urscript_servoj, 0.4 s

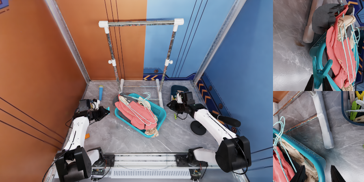R joints 11 74 53 -31 -14 36, 329 -199 153, 54 35 -77, -19 -84 -51, 43. L joints 14 66 46 -41 39 -20, 280 268 152, 52 -52 -68, 19 -70 68, 14. Camera -127 57 878, 64 0 -76, 0 -100 0
servoj([0.1929, 1.2927, 0.9224, -0.5399, -0.2519, 0.6331]) # right
rq_move(140) # right
servoj([0.2459, 1.1434, 0.7977, -0.7160, 0.6802, -0.3528]) # left
rq_move(216) # left

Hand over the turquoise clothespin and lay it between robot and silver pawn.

servoj([0.1798, 1.5246, 0.9414, -0.6945, 0.1348, 0.4264]) # right
rq_move(138) # right
servoj([0.3491, 1.4392, 0.9482, -0.8964, 0.1278, 0.1376]) # left
rq_move(255) # left
